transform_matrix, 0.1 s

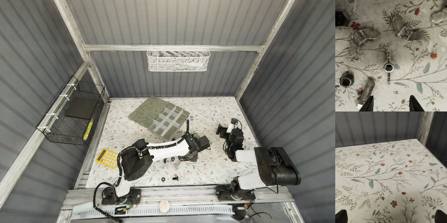R 368 -343 118, 93 -20 -29, -22 -98 -1, 94. L 188 -60 81, 22 -6 -97, -25 -97 1, 40. Camera -118 68 880, 63 -2 -77, -3 -100 0
right matrix: 0.285 -0.216 0.934 0.368 -0.073 -0.976 -0.203 -0.343 0.956 -0.010 -0.294 0.118; gripper: 0.094
left matrix: 0.945 -0.247 0.216 0.188 -0.239 -0.969 -0.062 -0.060 0.224 0.006 -0.974 0.081; gripper: 0.040

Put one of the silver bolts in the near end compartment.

right matrix: 0.284 -0.216 0.934 0.368 -0.073 -0.976 -0.203 -0.343 0.956 -0.010 -0.293 0.118
left matrix: 0.943 -0.228 0.242 0.195 -0.225 -0.973 -0.040 -0.056 0.245 -0.017 -0.969 0.063
